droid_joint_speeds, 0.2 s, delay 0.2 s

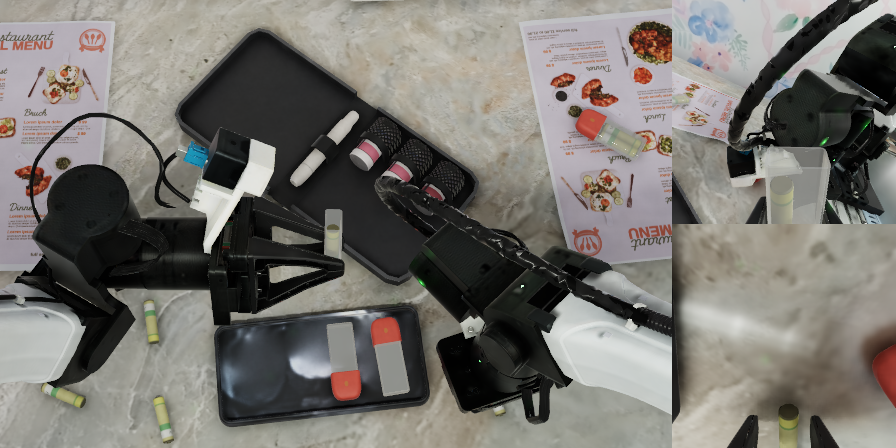R joints 43 88 43 -45 0 24, 166 -152 20, -1 0 -100, 32 -95 0, 28. L joints -30 98 29 67 61 -23, 235 0 178, -1 -100 -1, -89 1 45, 25. Camera 3 -4 850, 36 0 -93, 0 -100 0

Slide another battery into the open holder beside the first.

[0.00, 0.00, 0.00, 0.01, 0.00, 0.00, 0.70, 0.00, 0.00, 0.00, 0.00, 0.00, 0.00, 1.00]
